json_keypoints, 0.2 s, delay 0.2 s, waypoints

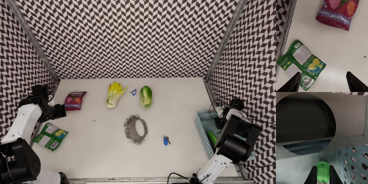R 333 -544 30, 27 -23 -93, 5 -97 25, 20. L 339 398 143, 34 11 -93, 31 -95 0, 82. Camera -109 -48 883, 64 0 -77, -1 -100 -1
{"right": {"points": [300.7, -515.6, 141.8, 331.9, -524.1, 24.5, 333.7, -563.1, 34.8]}, "left": {"points": [298.0, 384.9, 255.5, 354.4, 349.9, 143.4, 323.2, 446.6, 143.5]}}

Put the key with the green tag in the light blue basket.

{"right": {"points": [300.9, -514.5, 141.6, 331.5, -515.7, 22.0, 334.0, -571.4, 37.2]}, "left": {"points": [298.0, 385.1, 255.5, 353.5, 349.4, 143.1, 323.9, 446.8, 143.7]}}
